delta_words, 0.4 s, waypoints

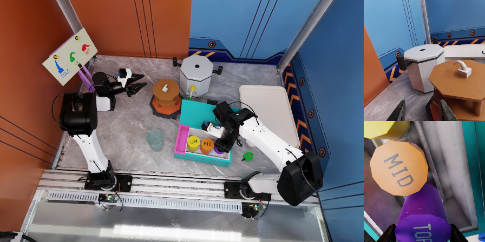R 198 813 312, -2 100 3, 51 -1 86, 58. L -170 727 595, 93 -2 36, 36 17 -92, 40. Camera 913, 2 89 46, 100 -2 0

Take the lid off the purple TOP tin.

R down 9 near 1 tipaway 0 close 3 L right 0 tipaway 0 close 1
